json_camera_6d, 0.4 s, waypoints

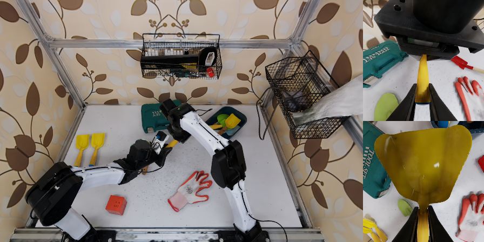R -6 74 919, 3 38 92, 72 63 -29, 18. L -61 122 889, 63 -24 74, 72 52 -45, 24. Camera 889, -1 -64 -76
{"right": {"position": [-0.006, 0.074, 0.919], "rotation": [0.691, -0.676, 0.257, 0.722, 0.629, -0.288], "gripper": 0.018}, "left": {"position": [-0.061, 0.122, 0.889], "rotation": [0.277, -0.820, -0.501, 0.725, 0.520, -0.452], "gripper": 0.024}}

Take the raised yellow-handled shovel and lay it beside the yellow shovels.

{"right": {"position": [-0.006, 0.073, 0.919], "rotation": [0.692, -0.676, 0.254, 0.721, 0.629, -0.290], "gripper": 0.031}, "left": {"position": [-0.061, 0.123, 0.890], "rotation": [0.278, -0.821, -0.499, 0.723, 0.521, -0.454], "gripper": 0.000}}
